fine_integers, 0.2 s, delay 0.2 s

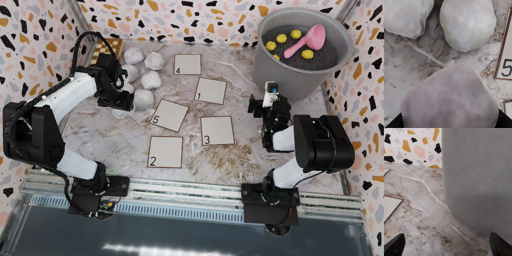R 365 -293 105, 96 2 -27, 5 -100 8, 92. L 293 261 103, 24 -5 -97, -16 -99 1, 77. Camera -169 -36 844, 45 2 -89, 5 -100 0
36476,-29328,10525,24755,1315,18689,9220,29281,26078,10308,30821,-2519,3746,7664

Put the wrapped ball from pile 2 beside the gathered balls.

36473,-29333,10524,24757,1302,18690,9220,33381,29361,8113,31029,-377,4685,7512
